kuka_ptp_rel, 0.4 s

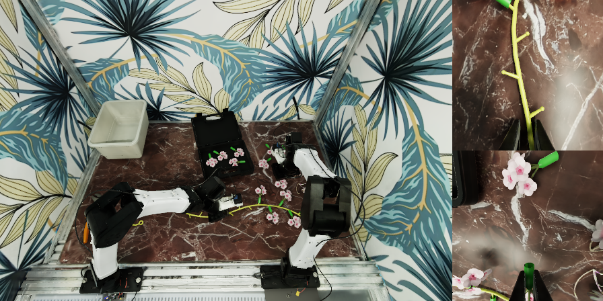R joints -6 101 72 -49 -8 -18, 367 -315 71, 20 12 -97, 25 -97 -6, 9. L joints -55 113 66 -13 14 24, 232 -90 15, 7 -54 -84, -99 -14 1, 17. Camera -99 -74 880, 60 -2 -80, -2 -100 1

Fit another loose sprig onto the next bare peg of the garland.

R: PTP_REL {A1 2.18, A2 -3.46, A3 -3.90, A4 -4.09, A5 -3.03, A6 -1.60}
R: GRIP(3.1)
L: PTP_REL {A1 -0.67, A2 -0.52, A3 -1.67, A4 1.90, A5 -2.56, A6 -4.20}
L: GRIP(13.9)
